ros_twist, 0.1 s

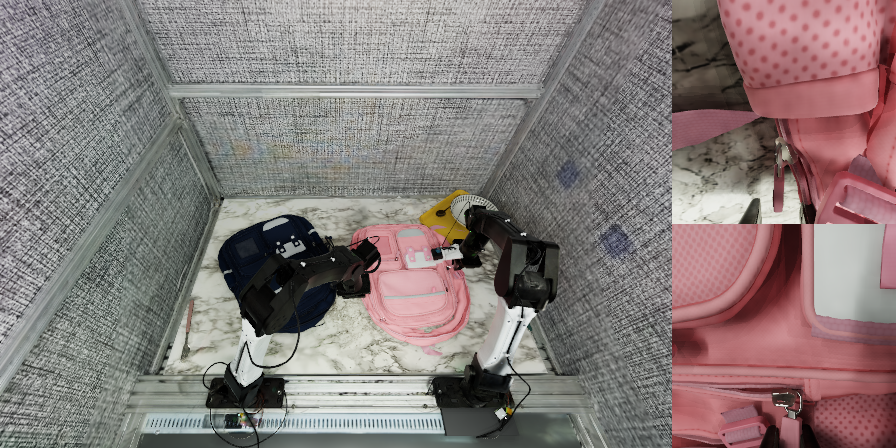R 377 -357 43, -1 8 -100, 100 4 -1, 11. L 278 -5 25, 6 -18 -98, 0 -98 18, 21. Camera -127 65 886, 64 0 -77, 0 -100 0

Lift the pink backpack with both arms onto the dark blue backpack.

right_twist: {linear: {x: 0.000, y: 0.000, z: 0.000}, angular: {x: 0.00, y: 0.00, z: 0.00}}
right_gripper: {position: 0.000}
left_twist: {linear: {x: 0.010, y: 0.001, z: -0.006}, angular: {x: 0.00, y: 0.00, z: 0.00}}
left_gripper: {position: 0.020}
